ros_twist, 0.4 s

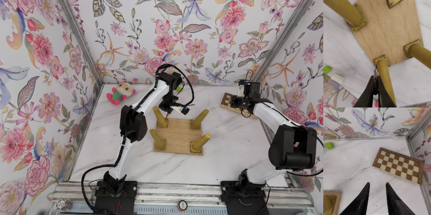R 434 -340 159, 69 -6 -72, -9 -100 0, 35. L 369 40 150, 1 -11 -99, -83 55 -7, 9. Camera -148 75 858, 61 1 -79, 0 -100 -1

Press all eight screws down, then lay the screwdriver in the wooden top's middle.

right_twist: {linear: {x: 0.000, y: 0.000, z: 0.000}, angular: {x: 0.00, y: 0.00, z: 0.00}}
right_gripper: {position: 0.035}
left_twist: {linear: {x: 0.000, y: 0.000, z: 0.000}, angular: {x: 0.00, y: 0.00, z: 0.00}}
left_gripper: {position: 0.000}
